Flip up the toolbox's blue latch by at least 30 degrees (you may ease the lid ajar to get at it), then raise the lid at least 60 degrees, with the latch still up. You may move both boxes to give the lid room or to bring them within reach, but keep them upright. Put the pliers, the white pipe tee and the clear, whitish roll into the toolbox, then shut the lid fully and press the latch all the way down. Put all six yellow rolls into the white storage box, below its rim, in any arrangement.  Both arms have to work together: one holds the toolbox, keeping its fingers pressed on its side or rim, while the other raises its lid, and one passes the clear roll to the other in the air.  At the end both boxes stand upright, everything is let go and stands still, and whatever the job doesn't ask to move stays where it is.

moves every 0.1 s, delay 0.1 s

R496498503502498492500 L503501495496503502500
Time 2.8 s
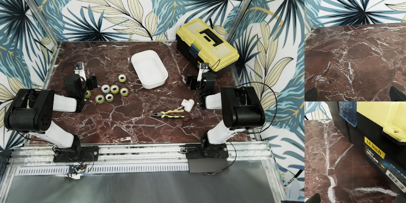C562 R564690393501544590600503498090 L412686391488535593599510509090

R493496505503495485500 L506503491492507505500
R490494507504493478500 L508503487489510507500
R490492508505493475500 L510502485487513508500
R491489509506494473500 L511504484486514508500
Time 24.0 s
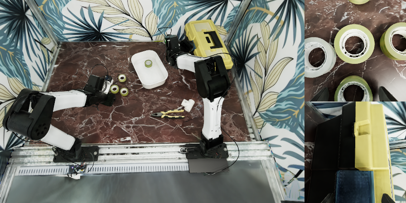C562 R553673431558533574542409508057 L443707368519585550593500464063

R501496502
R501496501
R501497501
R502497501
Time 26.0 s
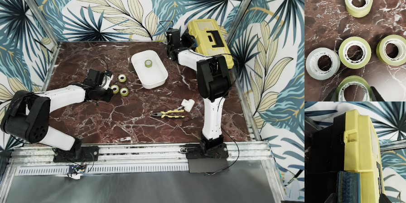C562 R554665434558531575544410504049 L444698371518586548593501464041

R505490498497499500500 L523475502488514504490
R504491498497499501500 L528487501487516505490
R504491498497499501500 L530492501487517505490
R505491498497499501500 L533491505489517504490
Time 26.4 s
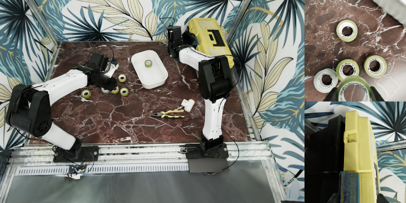C562 R554661434558532575544410504045 L452688377521589541588501453040

R504495498497499501500 L524493502492513502490
R503498498497499501500 L524492503493513501490
R502502498497499501500 L527492505493513501490
R502503498497499501500 L536489513494515501490
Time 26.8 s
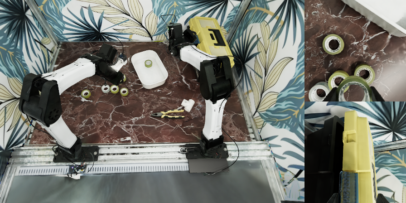C562 R555659434557532575545411504045 L460685382523592532582499443040

R502503498 L528492506495512500490
R502503498497498500500 L526494505495512500490
R502503499 L526494506495512501490
R502503499 L535492515496514500490
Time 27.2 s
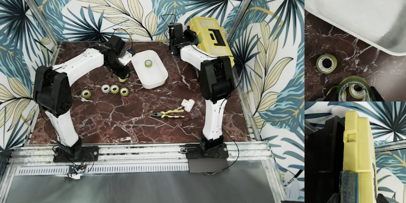C562 R555659434557533575546411505045 L469682388526593527576498435040

R501504499 L528495507496511500490
R501504499 L527499505496512499490
R501503499 L527500507496512499490
R501504499 L535500516498514498490
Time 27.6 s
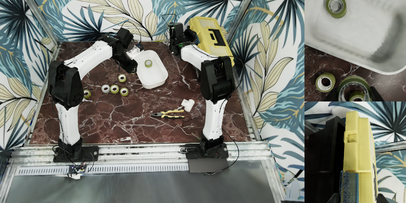C562 R555658434556534576546411506045 L478680395529593524569497428040

R501503499 L527501509498512499490
R501503499 L525509506498512498490
R501503499 L525515507498513498490
R501503499 L531519516500514496490
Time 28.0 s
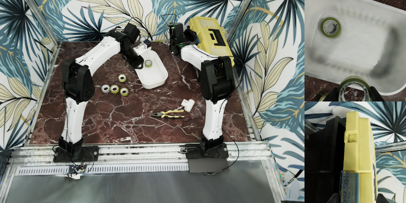C562 R555658434556534576545411507045 L486680402533592522562497421040

R501503499 L530529515501514495490
R501503499 L527535510502514495490
R501503499 L524534507503514495490
R501503499 L522524507504511494490
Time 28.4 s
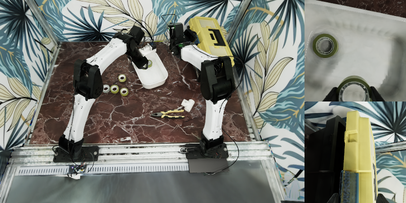C562 R555659434556534576545411507045 L492689409537591520553497415040

L519524504504510494490
L516524502504508495490
L515524501504508495490
L515520501504507495490
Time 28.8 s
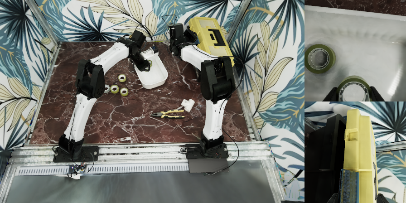C562 R555659434556534575545411507045 L495697411541589521547499412040

L514517501503506495490
L513515500502506496490
L512515499501506497490
L511516498501505497490
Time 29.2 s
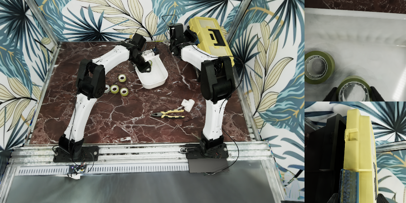C562 R555659434556534575545411507045 L497700412544587523544501410040

L510516497501505497490
L510516496501505497490
L509512496500505497490
L509509496499504497490
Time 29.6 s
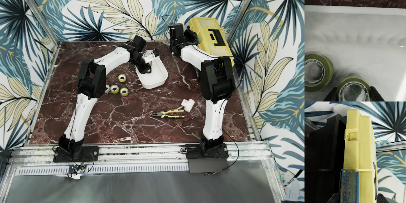C562 R555659434556534575545411507045 L498703413545586523543502410040

L508508495499504498490
L507507495499503498490
L507506495499503498490
L507506495499503498490
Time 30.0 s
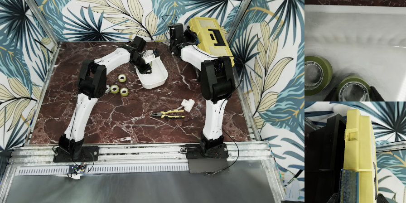C562 R555659434556534575545411507045 L498704413546586523542502409040

L506506494499503499490
L504506495
L502504496
hold
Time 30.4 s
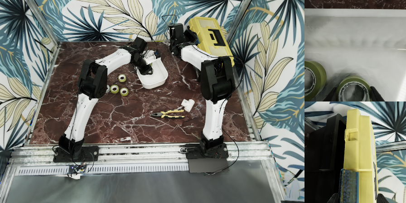C562 R555659434556535575545411507045 L500705412547585522540501408040

hold
L499499501
L499498501
L499498501
L499498501
L499498501
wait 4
L500499500500500500514
